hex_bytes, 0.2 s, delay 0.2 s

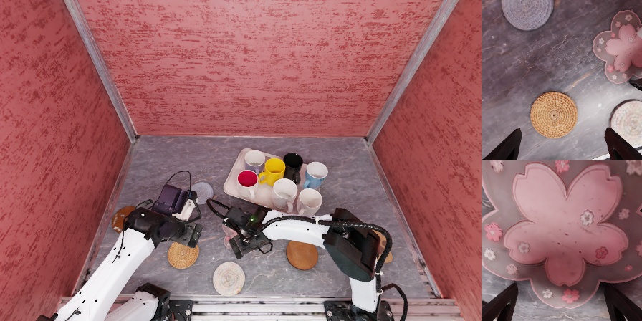R 37 869 326, -7 99 14, 89 0 46, 90. L -166 743 324, 14 93 34, 94 -1 -35, 85. Camera 883, 1 77 63, 100 -1 0

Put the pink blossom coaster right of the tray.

8008008007FD7F280C1E080080080080080080018A
